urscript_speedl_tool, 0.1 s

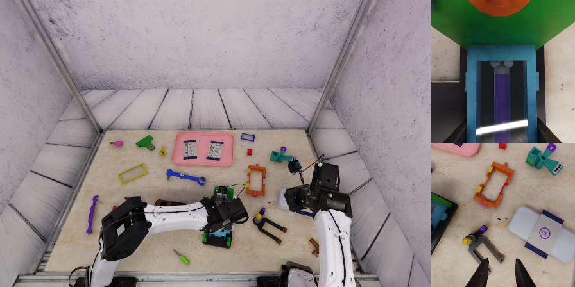R 257 697 380, -14 82 55, 97 -1 26, 26. L 16 852 370, 8 88 47, 99 0 -17, 60. Camera 892, 0 75 66, 100 0 0

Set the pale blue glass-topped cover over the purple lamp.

speedl(in_tool([0.000, 0.000, 0.000, 0.00, 0.00, 0.00]), a=5) # right
rq_move(181) # right
speedl(in_tool([0.000, 0.000, 0.000, 0.00, 0.00, 0.00]), a=5) # left
rq_move(85) # left
